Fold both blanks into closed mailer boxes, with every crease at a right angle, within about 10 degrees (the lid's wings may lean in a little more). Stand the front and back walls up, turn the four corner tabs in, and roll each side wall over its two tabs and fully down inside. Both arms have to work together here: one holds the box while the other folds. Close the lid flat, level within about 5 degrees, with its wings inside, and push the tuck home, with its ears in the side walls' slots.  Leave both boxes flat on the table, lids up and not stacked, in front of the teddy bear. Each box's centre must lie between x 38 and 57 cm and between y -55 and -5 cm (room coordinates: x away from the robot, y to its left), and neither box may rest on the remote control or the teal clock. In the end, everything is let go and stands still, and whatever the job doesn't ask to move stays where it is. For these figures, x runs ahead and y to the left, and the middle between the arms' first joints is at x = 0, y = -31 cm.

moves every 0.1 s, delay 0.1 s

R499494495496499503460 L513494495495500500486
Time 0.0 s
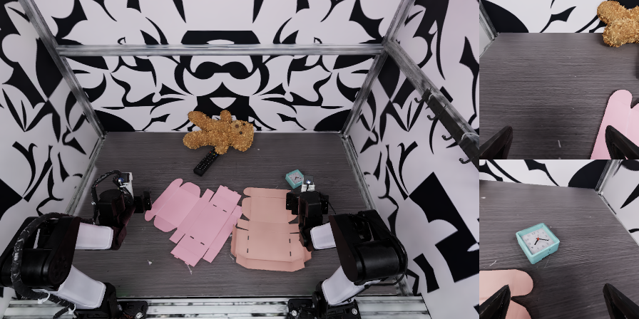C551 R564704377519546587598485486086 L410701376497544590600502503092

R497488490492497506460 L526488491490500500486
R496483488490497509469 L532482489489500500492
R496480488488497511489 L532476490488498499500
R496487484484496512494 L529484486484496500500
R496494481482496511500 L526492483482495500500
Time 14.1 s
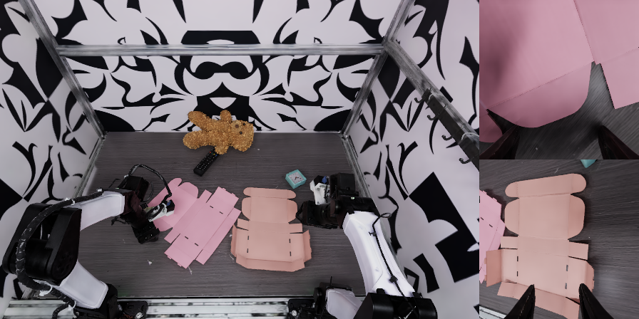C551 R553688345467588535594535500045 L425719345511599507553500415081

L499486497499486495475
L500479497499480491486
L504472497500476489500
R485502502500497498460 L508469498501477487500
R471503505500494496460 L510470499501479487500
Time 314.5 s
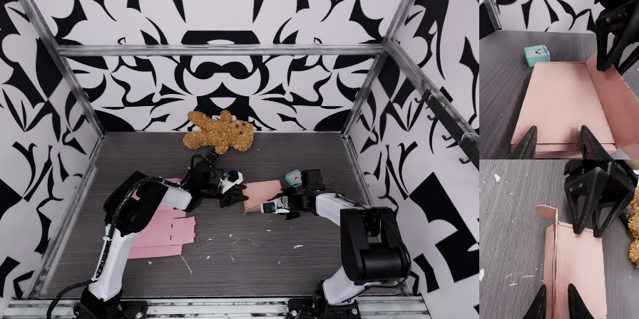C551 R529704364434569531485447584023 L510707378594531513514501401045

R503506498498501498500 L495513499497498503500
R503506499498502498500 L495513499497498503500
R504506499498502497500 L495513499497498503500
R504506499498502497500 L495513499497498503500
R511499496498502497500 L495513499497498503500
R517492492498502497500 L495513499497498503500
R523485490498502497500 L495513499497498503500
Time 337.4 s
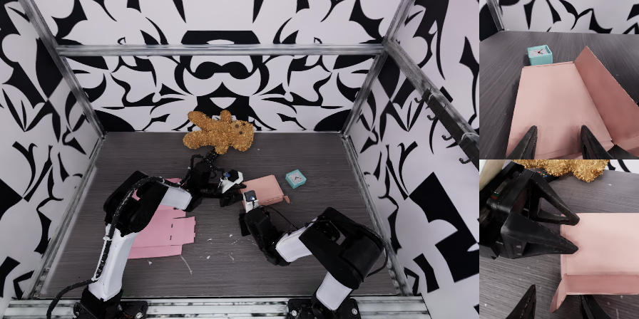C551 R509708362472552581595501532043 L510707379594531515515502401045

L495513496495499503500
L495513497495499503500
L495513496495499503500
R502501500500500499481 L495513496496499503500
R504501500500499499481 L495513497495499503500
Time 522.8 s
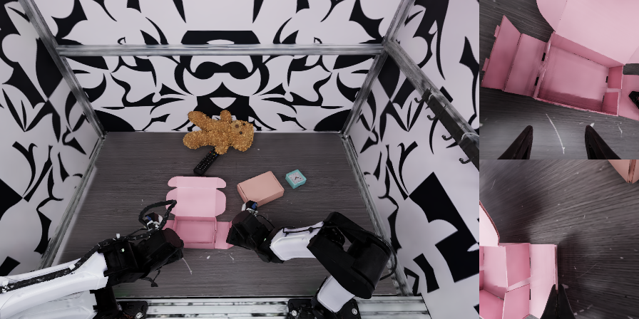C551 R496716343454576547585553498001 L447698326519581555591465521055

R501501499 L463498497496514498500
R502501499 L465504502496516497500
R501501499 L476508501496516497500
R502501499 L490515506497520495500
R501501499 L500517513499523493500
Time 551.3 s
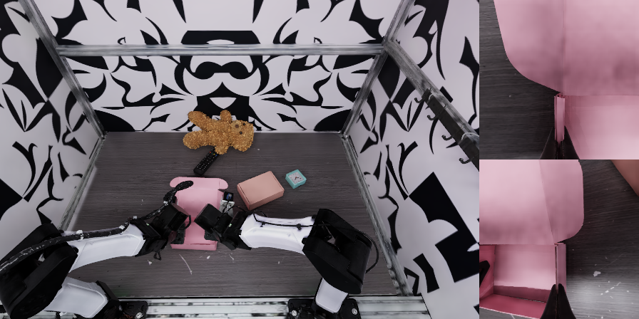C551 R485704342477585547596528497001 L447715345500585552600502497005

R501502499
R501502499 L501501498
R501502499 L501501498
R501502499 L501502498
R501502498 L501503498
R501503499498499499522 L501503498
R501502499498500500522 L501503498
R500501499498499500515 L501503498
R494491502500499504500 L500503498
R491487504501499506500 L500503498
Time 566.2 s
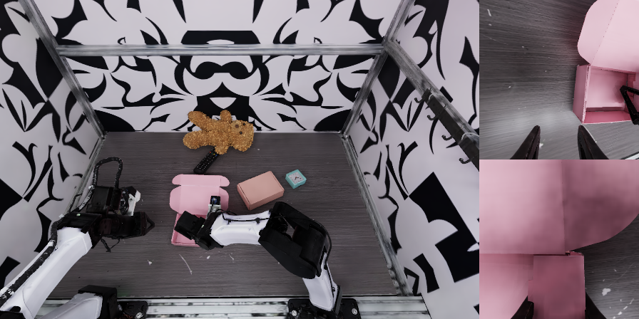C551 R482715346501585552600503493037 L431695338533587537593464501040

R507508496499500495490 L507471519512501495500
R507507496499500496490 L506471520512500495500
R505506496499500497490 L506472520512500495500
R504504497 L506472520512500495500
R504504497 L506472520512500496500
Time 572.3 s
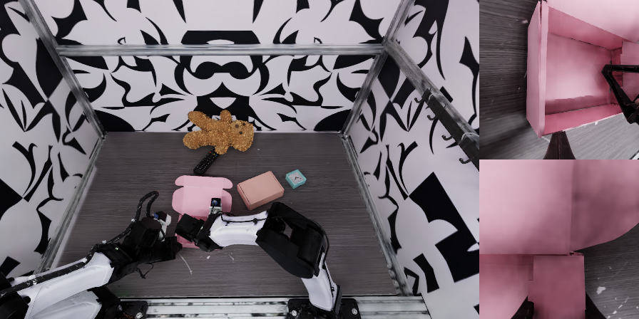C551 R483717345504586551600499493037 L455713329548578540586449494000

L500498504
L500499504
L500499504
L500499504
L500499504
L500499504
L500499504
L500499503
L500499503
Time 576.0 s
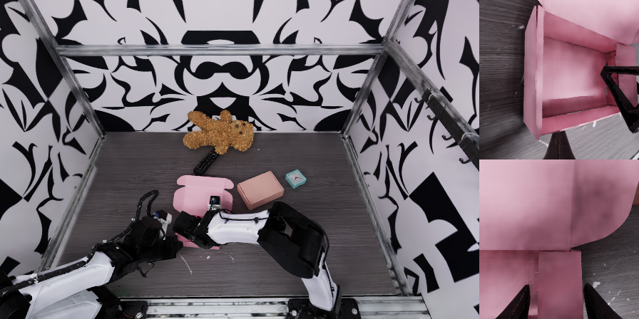C551 R483712345506587549600497492055 L456712330549577541586449493000

R501477498499502503500
R500483499499502503500
R498486500500501503500
R499486501500501504478
R501487501499501505478
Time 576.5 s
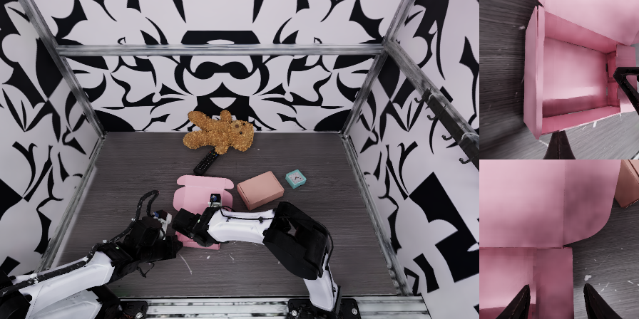C551 R484710344508587548600495492046 L456712330549577542586449494000

R503488501499501505487
R506489500498501505495
R505490499498501504495
R503491500498501504495
R501491500499500503505
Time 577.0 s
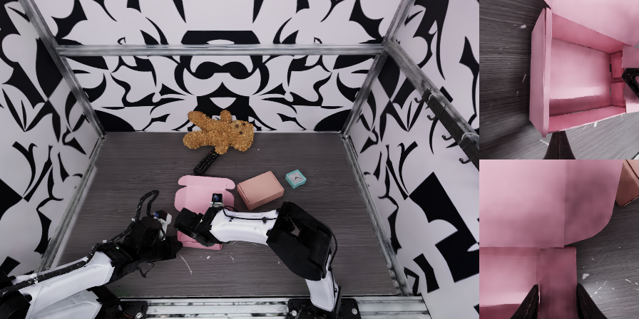C551 R485709343507588548600497491038 L456712329548577541586449494000

R501491500499500503500
R502491500499500503500
R502491500
R502490500
R501490500
R501490500
R501490500499500503500
R501490501499500503500
R501490501499500503500
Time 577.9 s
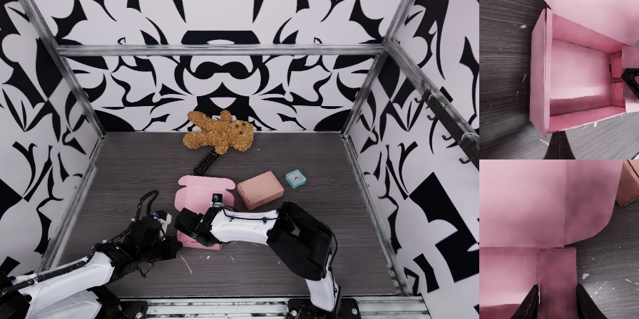C551 R485709343506588547600498491038 L455712329548577541586449494000

R501491500
R501493500
R501494500
R501494500
R501494500
R501494500
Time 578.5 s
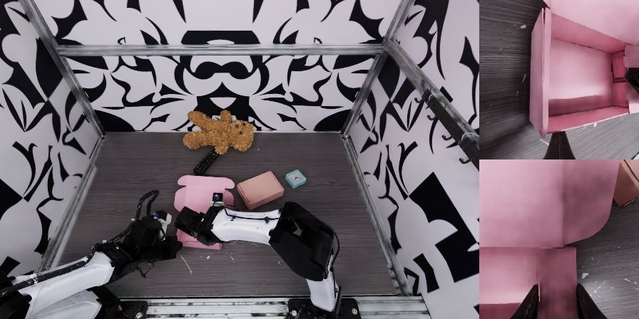C551 R485708343505588547600499491038 L455712329549577541586449494000

R501495500
R500496500
hold
hold
hold
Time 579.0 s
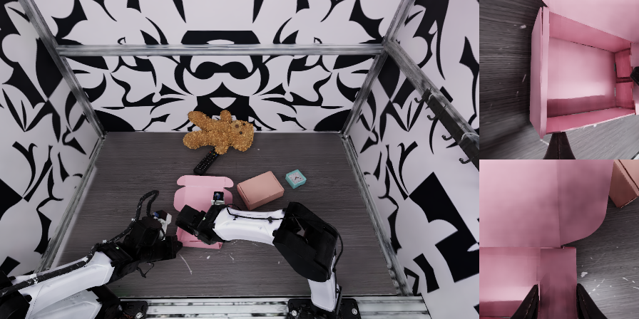C551 R485707343504588547600500491038 L455712329549577541586449494000

R500503500
R500505500
R500505500500500500520
R501505500500500499520
R500504500500500499513
R500503501
R500503501
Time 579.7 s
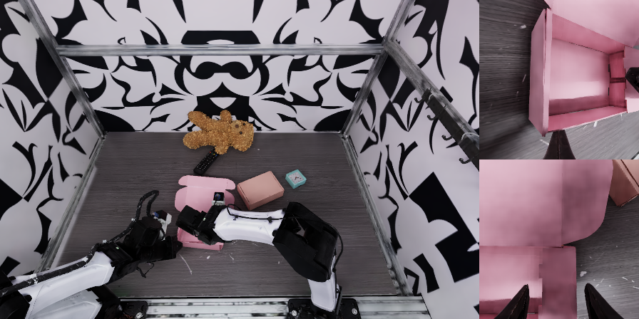C551 R486708343504588546600499492057 L455712329548577541586449494000

R500503501
R500503501
R500503501
R500503501
R500503501
R500503501
R500503501
R500503501
R500503501
R500503501
R500502501
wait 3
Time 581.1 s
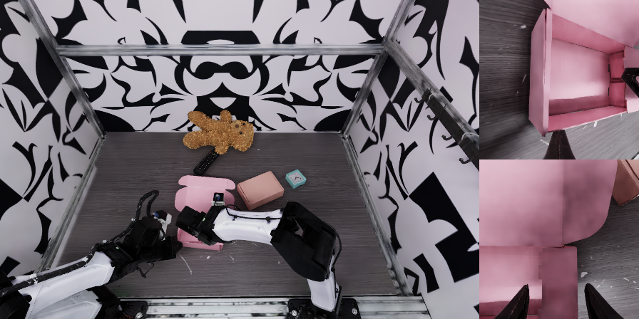C551 R486708343505589546600499492057 L455712330548577542586449494000

hold
L495499495499501500500
L491497490
L486496485498502501500
L484500478496504502500
R502500500501501507493 L478507484493505503500
R503500499502501513493 L474512491491505503500
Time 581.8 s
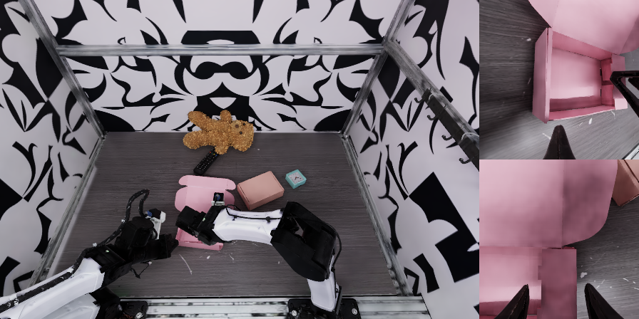C551 R486709343505588547600499492055 L451707329549574546585448493000

R504499498502501518495 L473513497490506503500
R498491500502501524500 L479508499492509502500
R491486502503500527500 L495502512494511500500
R489488502503499528500 L509498525496511498500
R487489502502499523500 L515496524498510497500
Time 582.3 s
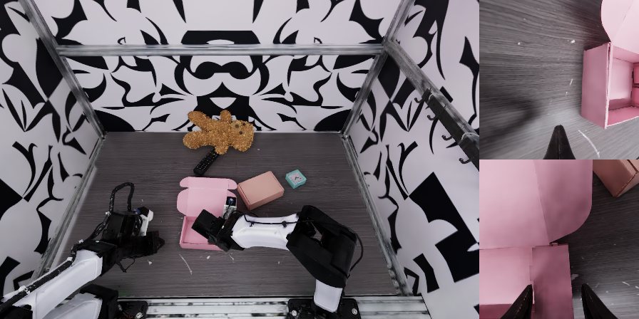C551 R491711342490587549598517489050 L441712333545581536588452499000

R487489502502498522500 L516494529500508497500
R486488502502498521500 L515492530501506497500
R489488500502498521500 L514494532500505497500
R488487501502498517483 L515496521500504497500
R488487502502498513483 L516497509500504497500
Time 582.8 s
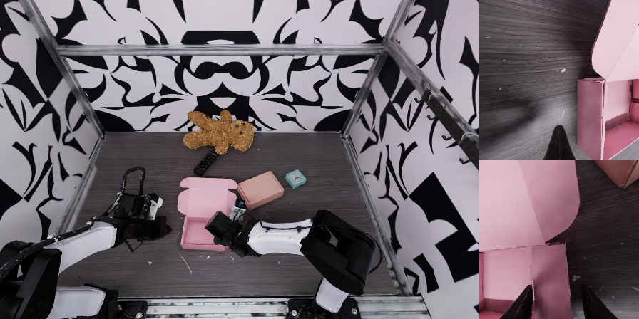C551 R492712342476583550593534489039 L445713345547582533587451495000

R489488502501498510491 L517497501499503497500
R492490501501498508500 L519498499499502497500
R493490500500498508500 L515498500498501498500
R493490500500498507500 L509498501
R490489500501498507500 L504499502
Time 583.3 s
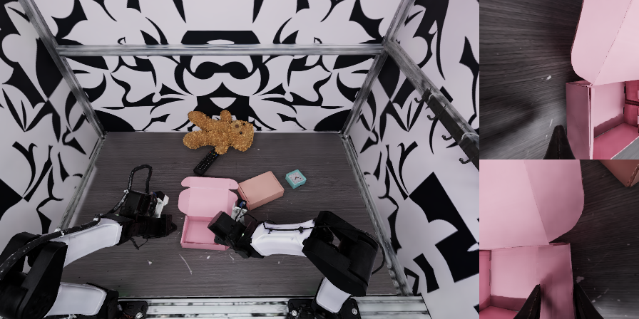C551 R491712342474582550593536489034 L449712345550581532586450492000

R487489500501498506500 L504499501
R485490501501498506500 L504499501
R484490501501498506500 L504499501
R482490502501499506500 L504499501
R480490502501499506500 L504499501
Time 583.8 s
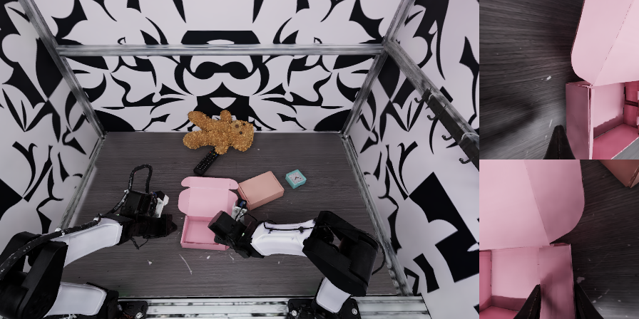C551 R491712343473582550592537489034 L449712345550581532586450492000

R479491502501499506500 L503499501
R480491501501499506500
R483491501501499505500
R485491501501499505500 L500501498
R487491501501499505500 L500501498
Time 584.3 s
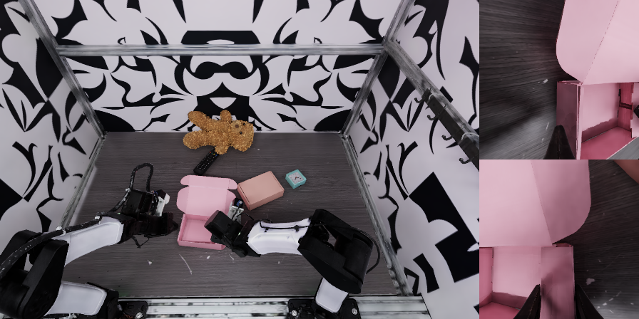C551 R488712343473582550592537489034 L449712346550581532586450493000

R488491501501499505500 L500501498
R488492501501499505500 L500501498
R488491501501499505500 L500501498
R488491501501499505500 L500501498
R488491501501499505500
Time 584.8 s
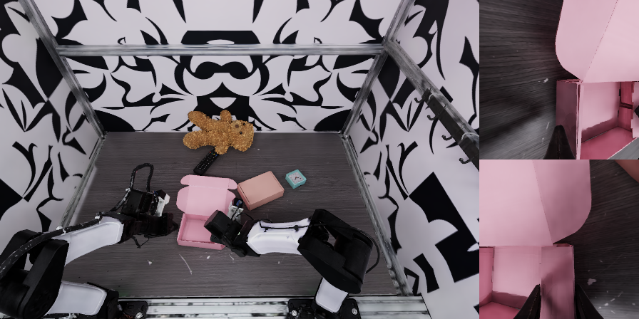C551 R488712343473582550592537489034 L449712345550581531586450493000

R488491501501499505500
R488491501501499505500
R489492500501499505500
R491494500500499504500
R494496499
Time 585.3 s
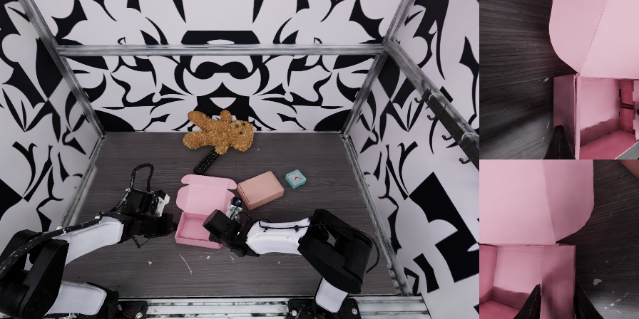C551 R486710343471581551591539490034 L449712345550581531586450493000

R495496500
R495497499
R496497499
R496498499
R496498499
R496498499
R496498499
R496498499
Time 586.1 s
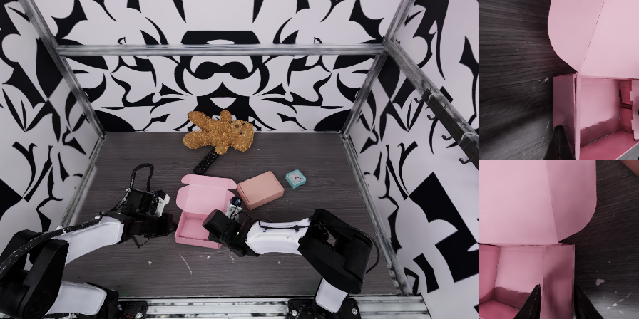C551 R486710344470581551591540489034 L449712345550581531586450493000

R497498499
R498499499
hold
hold
hold
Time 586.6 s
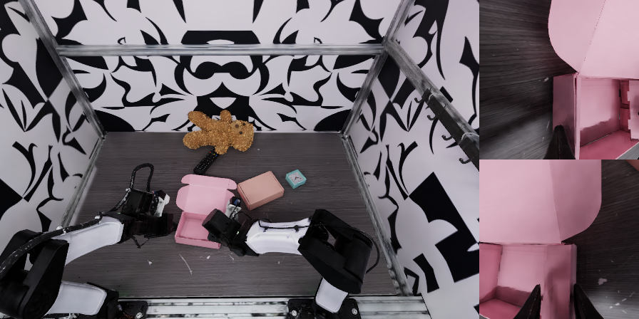C551 R485710343470581551591541490034 L449712345550581531586450493000

R499500499500500497491
R500501500499502494491
R501502500499503491495
R504505499499503489500
R505505498499503488500
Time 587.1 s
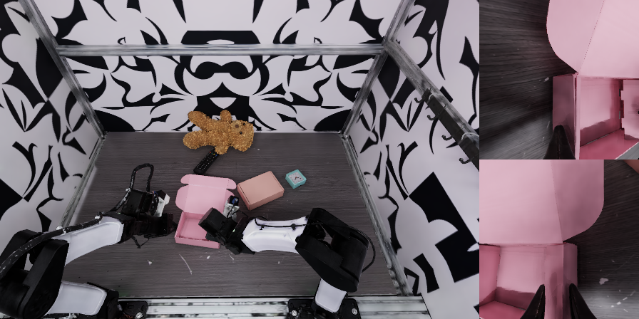C551 R485710344475583550593535488025 L449712345549581531586450493000

R506505498499504487500
R506505498499503490500
R506504498499502493500
R506506499499501493500
R506508499499501490500
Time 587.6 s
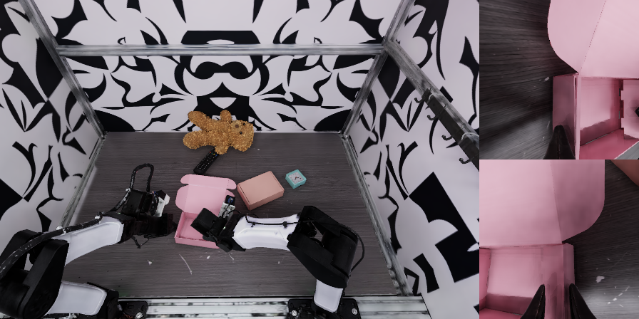C551 R485710344483585550595527485025 L449712345549581531586450493000

R506510500500501488500
R506510500500501487500
R506509500500501487500
R507509500500501487500
R507510499500501488492
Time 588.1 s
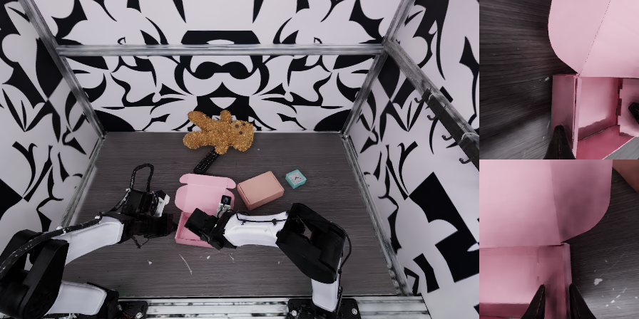C551 R485713344495587549598514485024 L449712345549581531586450493000

R508510499499500489492
R507509499499500490495
R505509500499500491500
R505509500499500491500
R506509500499500490500
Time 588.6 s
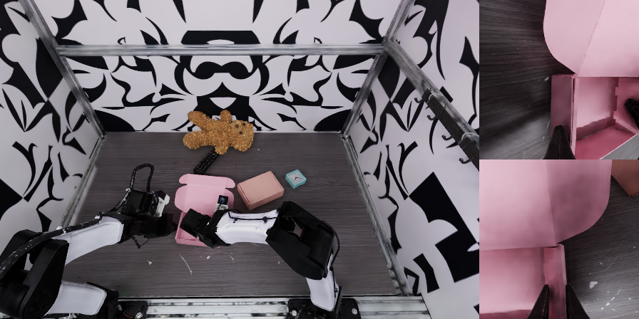C551 R486714345503588548599506484018 L449712345550581531586450493000

R505508499499500492500
R505506498500500494500
R505505498500500496500
R505504498500500496500
R505504498500500496500
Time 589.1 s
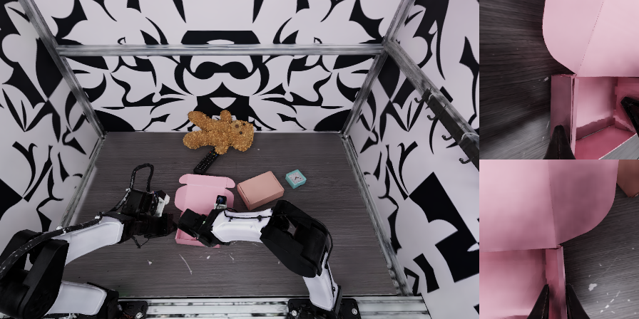C551 R486715345506588548599502484018 L449712345550581531586450493000

R505504498500500496500
R505504498500500496500
R505504498500500496500
R505504498500500497500
R504504498
R504502499
R504502499
R504502499
R504502499
R504502499
R504502499
R504502499
R504502499
R504502499
R504502499
R504502499
R503502499
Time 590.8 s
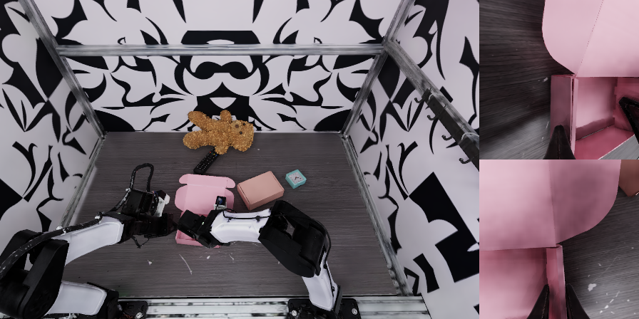C551 R486716345507588548599500484017 L449712345550581531586450493000

R502501500
hold
hold
R502500503501499499495
R503500505501497499495
R504499507502496499500
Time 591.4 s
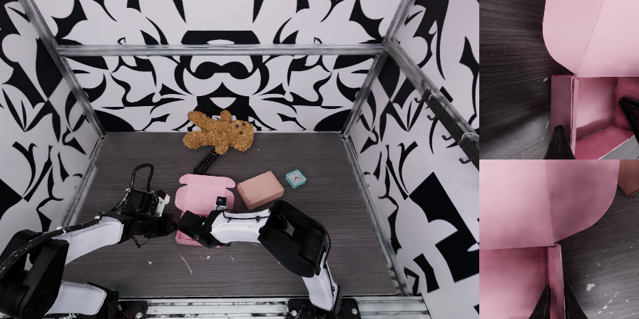C551 R487717345508588548599500485013 L450712345550581531586450493000

R503498509502495499500
R500496509502496500487
R499494509502497501487
R500494508502499502495
R500493508502499502495
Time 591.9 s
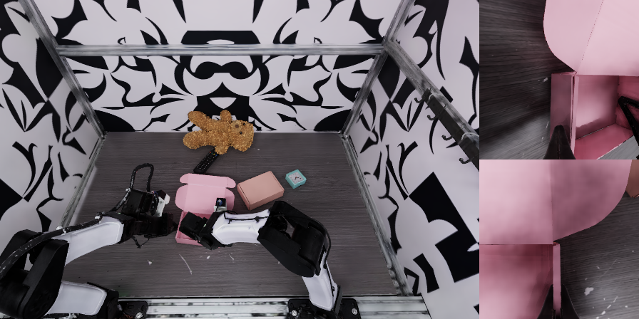C551 R487718345507587548599498489005 L449712345550581531586450493000

R500493507
R500493507 L487493505
R500493508 L475486510
R500493507 L472483512
R501493507 L483484509502503500500
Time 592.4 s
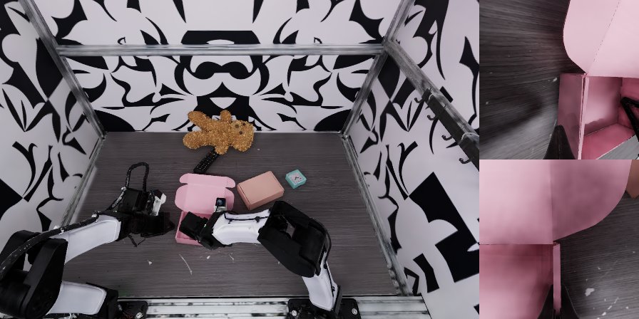C551 R487718345507587549599498490005 L442710348548581532586450497000

R501494507 L495489501502506500500
R501495507 L500494497501505499500
R501495507 L501493499501504499500
R500496506501499501496 L492481504503504499540
R499495506501497501496 L482470508504504498540
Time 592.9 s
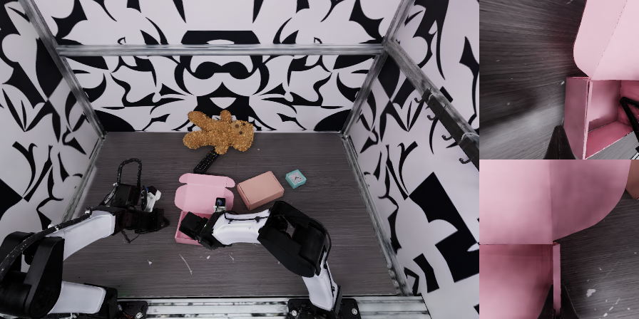C551 R487718345506587549599499490005 L442709347550581529586449495014

R499495506501497501496 L477464511505504498540
R499496505501496501496 L477460510505506498527
R498496504501495501496 L478462505503508498520
R498496504501494500496 L480466501502508498507
R498496504500494500496 L485468509502508497500
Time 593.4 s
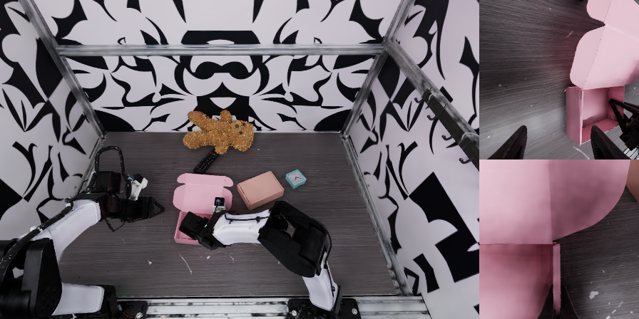C551 R486718346504587550600499493005 L430694355552578535585448490066

R497496503500493500496 L492471516502509496500
R498496502500494500496 L497477518501508496500
R499496502499495500496 L500480523501507497500
R500497501499496500496 L503481526501506497500
R501497501499497500496 L503481528501506497500
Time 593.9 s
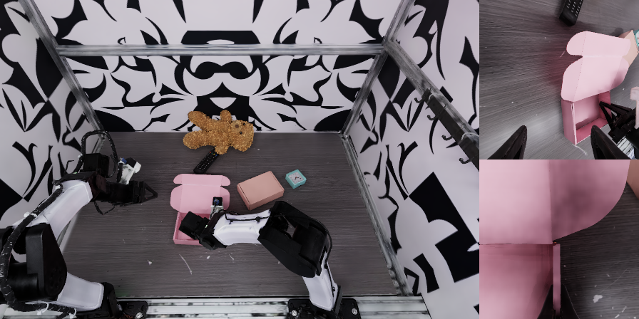C551 R485718346502586551600499497005 L428686366556576534583446484066

R501497501499497500496 L515493525502506496500
R501497501499497500496 L524504519502505496500
R501497500 L530511515502505496500
R501497500 L522507513502503496500
R501497500 L517507513502501497500
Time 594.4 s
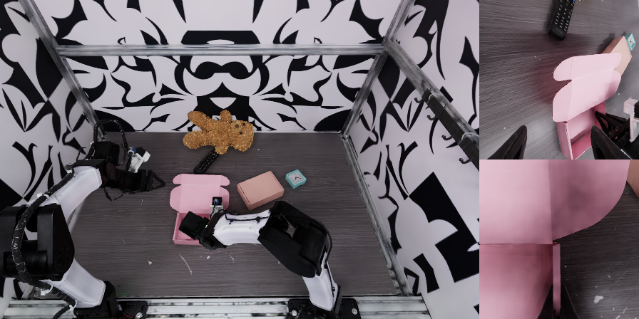C551 R485718346502586551600499497005 L435688372559574532581445478066

R502497500 L514508511501501497500
R502497500 L515509511501501497500
R502497500 L514509509
R502497500 L511507508
R502497500 L509505506
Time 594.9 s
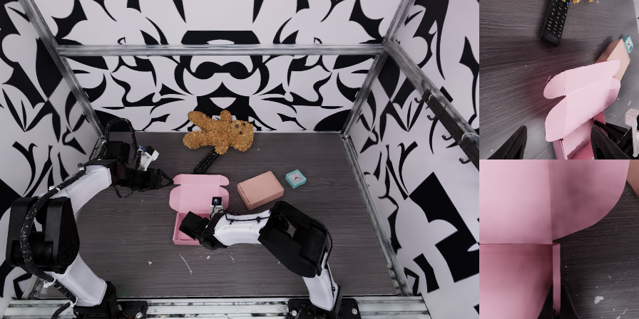C551 R484718346501586551600499498005 L440690376561572532579444476066

R502497500 L509505506501501498500
R502497500 L508506505
R502497500 L508507505
R501497500 L507506504
R501497500 L505505502
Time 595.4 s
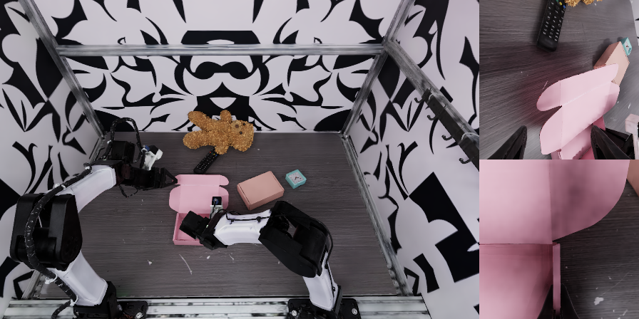C551 R484718346501586551600499499005 L443691378562571533579443475066

R501497500 L502504501
R501497500 L501503501
R501497500 L501503500
R501497500 L501504500
R501496500 L501503500
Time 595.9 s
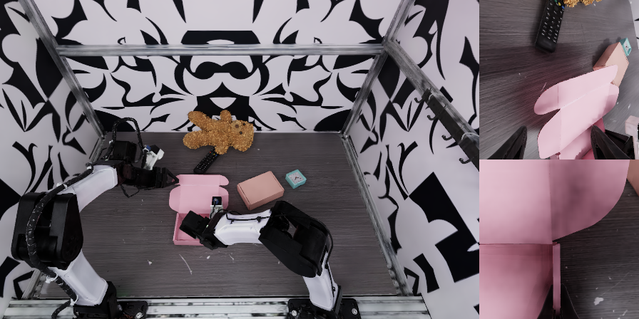C551 R484718346501586550600499499005 L443691378562571533579443475066

R500496500 L501504500
R500497500 L501504500
R499497501 L501504500
R499497501 L501504500
R499497501 L501504500
R499497501 L501503500
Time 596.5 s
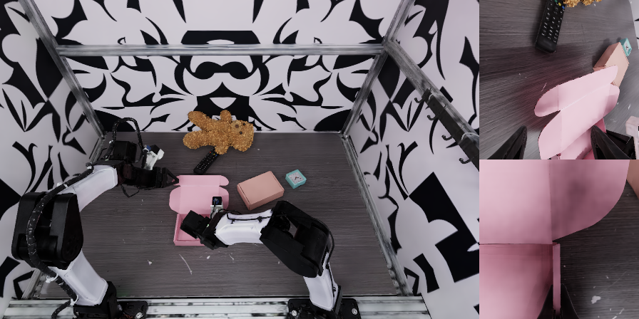C551 R485718346501587550600498500005 L443692379562571533579443475066

R498497501
R499497501
R499498501
R499498501
R498498501
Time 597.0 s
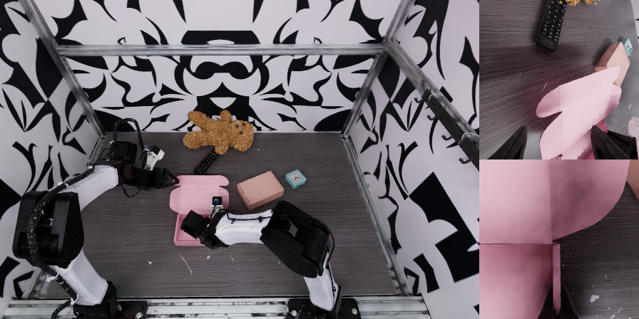C551 R485717346501587550600498500005 L443692379562571533578443475066

R498498501
R498498501
R498498501
R499498501
R498498501
R498498501
R498498502
R498498501
R498498501
R498498501
R498498502 L500504502
R498498502 L500508505500499499500
R498498502 L500512508
R498498501 L499514509499498499500
R498498501 L499514509499497499500
R498498501 L499512510499497499500
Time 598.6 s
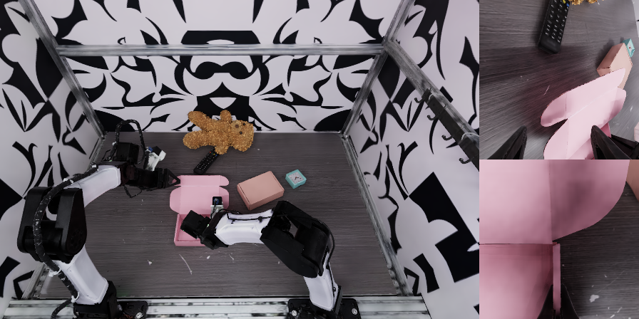C551 R485717346502587550600498500005 L443697381563571533578442477066

R498498502 L499508508
R498498501 L498504505
R498498501 L498500503
R498498501 L498498503
R498498501 L505498502
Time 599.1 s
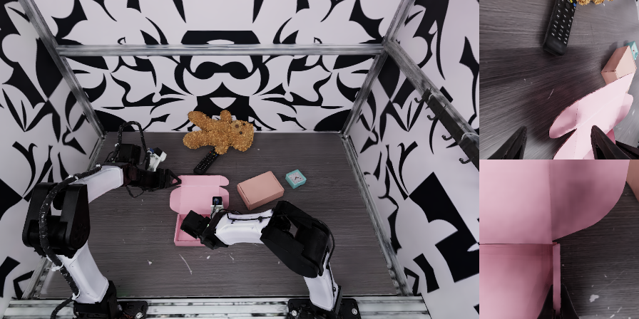C551 R485717346502587550600498500005 L444699382563571533578441478066

R498499501 L512498501
R498498502 L518498501
R498498502 L519498500
R498498501 L511499501
R498498501 L502501503501497502500
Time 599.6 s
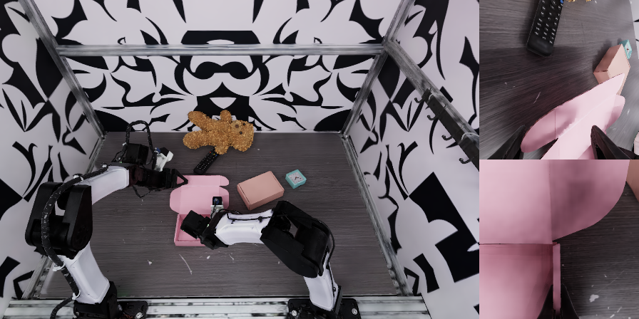C551 R485717346502587549600498500005 L451698382565569531576439477066

R498498502 L496501504501497502500
R498498502 L496497502501496507490
R498498502 L497494500501494511490
R498498502 L499489498501493515494
R497498502 L499483497502493516500
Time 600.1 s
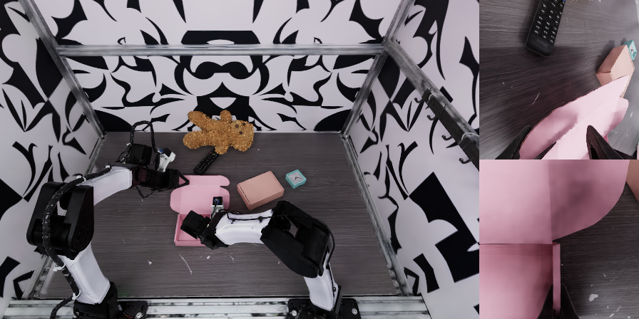C551 R486717346502587549600498500005 L453700381558575531581445479057

R497498502 L495480501503493513500
R497498502 L493481503503494508500
R497498502 L490486505503493510480
R497498502 L489488506504492513480
R497499502 L491487506504492516489
